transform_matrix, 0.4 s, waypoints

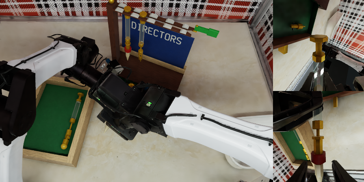R 222 45 151, 24 37 -90, -50 -75 -44, 42. L 313 18 115, -40 -82 -41, 10 -49 87, 14. Camera -6 0 755, 47 -4 -88, -2 -100 3
right matrix: 0.832 -0.501 0.237 0.222 -0.554 -0.745 0.370 0.045 -0.009 -0.440 -0.898 0.151; gripper: 0.042
left matrix: 0.910 0.100 -0.402 0.313 -0.307 -0.489 -0.816 0.018 -0.278 0.867 -0.414 0.115; gripper: 0.014

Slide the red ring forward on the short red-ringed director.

right matrix: 0.829 -0.503 0.244 0.218 -0.559 -0.742 0.370 0.031 -0.005 -0.443 -0.896 0.177
left matrix: 0.907 0.092 -0.411 0.311 -0.319 -0.487 -0.813 0.017 -0.274 0.869 -0.412 0.115; gripper: 0.000
